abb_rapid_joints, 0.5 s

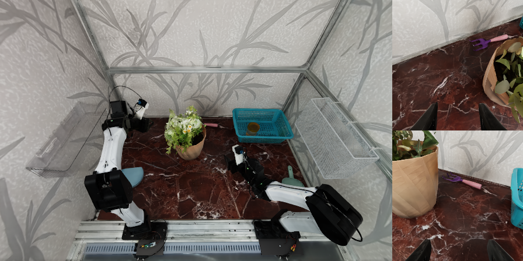R joints 35 75 20 39 10 0, 325 -119 143, 88 39 -27, 42 -91 5, 63. L joints 12 94 92 -43 29 26, 450 314 274, 70 -35 -62, -44 -90 1, 46. Camera -126 64 882, 64 0 -76, -1 -100 -1
T_ROB_R: MoveAbsJ [34.6,75.5,20.4,39.2,10.0,-0.3], vmax, fine, tool0;
T_ROB_R: g_MoveTo 63.2;
T_ROB_L: MoveAbsJ [11.9,94.4,92.1,-43.4,28.8,25.6], vmax, fine, tool0;
T_ROB_L: g_MoveTo 46.4;

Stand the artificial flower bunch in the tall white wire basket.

T_ROB_R: MoveAbsJ [43.9,80.1,30.8,37.8,0.5,-0.5], vmax, fine, tool0;
T_ROB_R: g_MoveTo 51.5;
